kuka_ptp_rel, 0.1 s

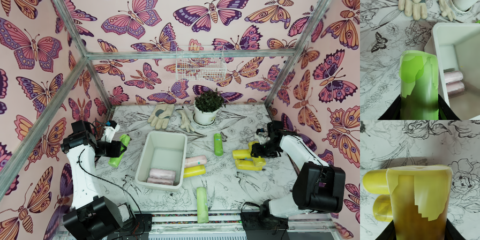R joints -10 86 59 -53 -6 -9, 289 -338 86, 19 9 -98, -1 -100 -9, 48. L joints 27 74 74 -74 31 35, 263 341 221, 45 -36 -82, -29 -92 26, 42. Camera -118 72 883, 63 0 -77, -1 -100 -1

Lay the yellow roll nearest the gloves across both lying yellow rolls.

R: PTP_REL {A1 -0.01, A2 0.13, A3 0.08, A4 -0.03, A5 -0.04, A6 -0.04}
R: GRIP(19.8)
L: GRIP(20.2)
